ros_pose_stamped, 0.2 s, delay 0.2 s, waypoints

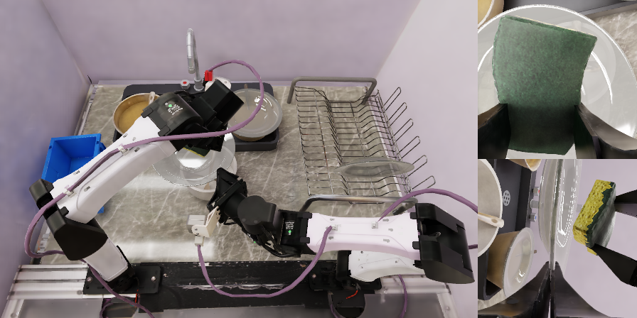R 202 39 248, 70 69 -19, 14 13 98, 4. L 291 82 292, 70 6 -71, -15 -96 -23, 53. Camera -121 9 860, 51 -3 -86, -2 -100 2
right_pose: {position: {x: 0.2021, y: 0.0387, z: 0.2484}, orientation: {x: 0.297, y: 0.711, z: 0.588, w: 0.244}}
right_gripper: {position: 0.0042}
left_pose: {position: {x: 0.2912, y: 0.0822, z: 0.2919}, orientation: {x: -0.918, y: 0.112, z: -0.372, w: 0.078}}
left_gripper: {position: 0.0526}

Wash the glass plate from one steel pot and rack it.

right_pose: {position: {x: 0.2012, y: 0.0397, z: 0.2450}, orientation: {x: 0.296, y: 0.717, z: 0.584, w: 0.240}}
right_gripper: {position: 0.0000}
left_pose: {position: {x: 0.2927, y: 0.0703, z: 0.2496}, orientation: {x: -0.916, y: 0.117, z: -0.375, w: 0.075}}
left_gripper: {position: 0.0301}
